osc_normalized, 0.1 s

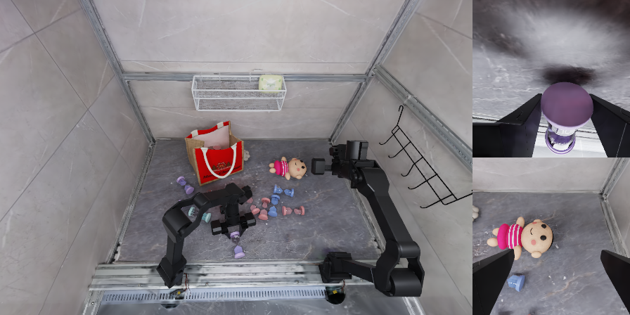R 353 -314 271, 74 -3 -67, -2 -100 1, 86. L 146 69 21, -43 -8 -90, 23 -97 -3, 40. Camera -122 81 885, 63 -2 -77, -1 -100 2

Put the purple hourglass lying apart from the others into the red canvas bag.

[0.000, 0.000, 0.000, 0.000, 0.000, 0.000, -1.00, 0.065, -0.048, 0.053, -0.062, -0.054, 0.001, 0.22]
